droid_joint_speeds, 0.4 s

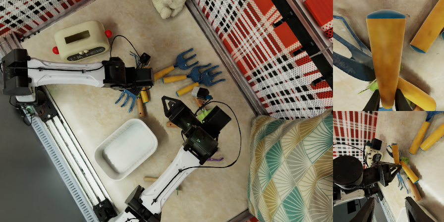R joints 18 144 146 -79 -60 6, 447 -11 181, -15 86 -49, 23 -45 -86, 42. L joints -26 118 90 -56 -7 -51, 385 138 46, 15 7 -99, 42 -91 0, 18. Camera 401 -72 892, 3 5 -100, 85 -52 0

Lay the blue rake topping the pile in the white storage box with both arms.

[0.00, 0.00, 0.00, 0.00, 0.00, 0.00, 0.52, 0.00, -0.05, 0.19, -0.26, 0.01, 0.00, 1.00]
